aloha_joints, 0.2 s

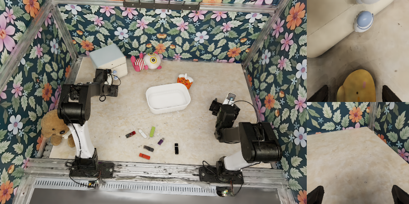R joints 3 83 14 52 21 8, 354 -353 98, 90 -32 -30, -34 -94 1, 92. L joints 0 111 62 -7 4 2, 459 292 23, 56 -7 -83, -10 -99 2, 73. Camera -197 30 944, 54 0 -84, 4 -100 2
[-0.003, 1.929, 1.086, -0.115, 0.077, 0.042, 0.80, 0.046, 1.455, 0.249, 0.904, 0.368, 0.132, 1.00]

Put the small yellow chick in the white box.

[-0.015, 1.936, 1.057, -0.084, 0.050, 0.025, 0.79, 0.046, 1.455, 0.248, 0.904, 0.368, 0.132, 1.00]
